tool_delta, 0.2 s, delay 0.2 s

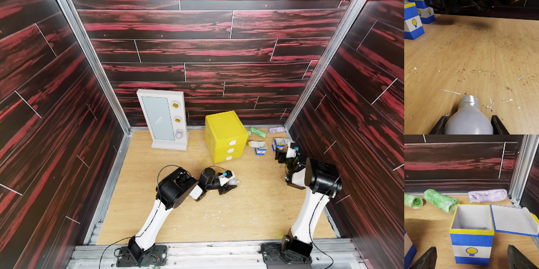R 498 812 598, -3 14 99, 100 1 3, 68. L 179 863 402, 94 28 21, 22 0 -98, 42. Camera 882, 1 75 66, 100 -1 0

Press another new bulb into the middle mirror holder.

R515479471503495500499 L540491472512496499493
